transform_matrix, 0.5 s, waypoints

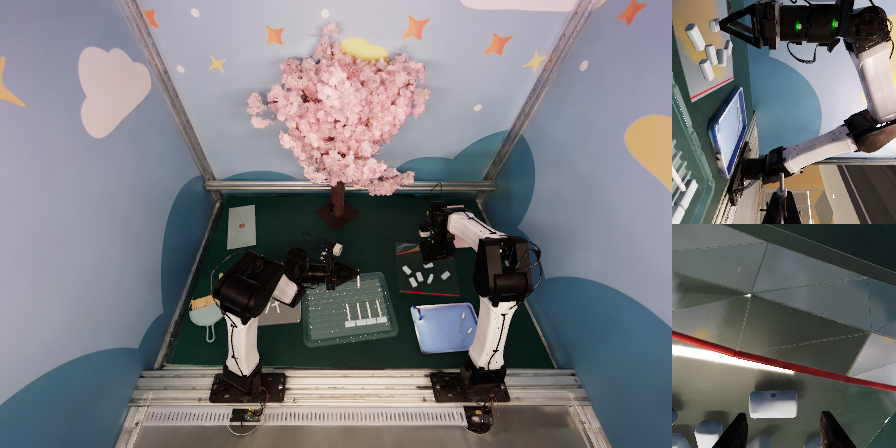R 394 -283 36, 1 -4 -100, 22 -98 4, 48. L 285 6 134, -1 -100 0, 2 0 100, 4. Camera -128 66 883, 63 0 -77, 0 -100 0
right matrix: 0.976 0.216 0.006 0.394 0.216 -0.976 -0.039 -0.283 -0.002 0.039 -0.999 0.036; gripper: 0.048
left matrix: 1.000 0.016 -0.009 0.285 -0.009 -0.004 -1.000 0.006 -0.016 1.000 -0.004 0.134; gripper: 0.004

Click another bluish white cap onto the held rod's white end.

right matrix: 0.976 0.217 -0.012 0.389 0.216 -0.976 -0.012 -0.278 -0.015 0.009 -1.000 0.034; gripper: 0.049
left gripper: 0.001
